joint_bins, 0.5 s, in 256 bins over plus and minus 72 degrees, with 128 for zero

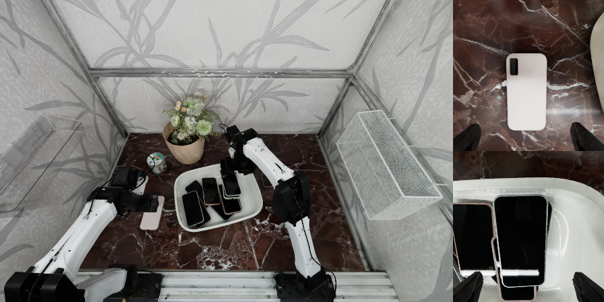R joints 29 131 124 -78 -6 19, 399 -62 114, 4 15 -99, 19 -97 -14, 87. L joints -3 70 50 -52 -1 -2, 259 295 114, 33 1 -94, -1 -100 -1, 87. Camera -60 -28 847, 62 0 -78, 0 -100 0

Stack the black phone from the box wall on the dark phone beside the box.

128 129 129 127 127 128 255 128 128 128 128 128 128 255
